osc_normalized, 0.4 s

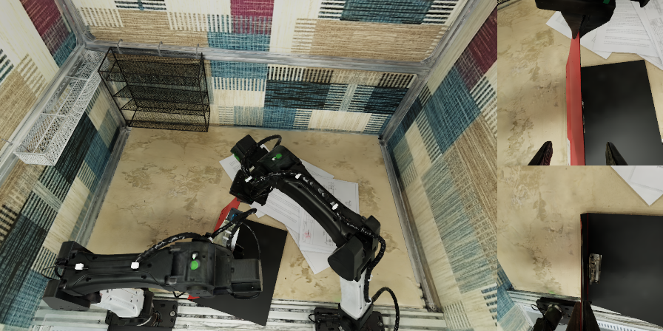R 286 33 224, 9 36 -93, -25 -89 -37, 2. L 131 66 277, 67 -6 -74, -30 -94 -19, 44. Camera -110 11 967, 57 0 -82, 4 -100 3

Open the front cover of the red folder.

[0.000, 0.002, 0.003, 0.000, 0.000, 0.000, 1.00, -0.019, -0.055, -0.011, 0.012, -0.023, -0.004, 0.07]
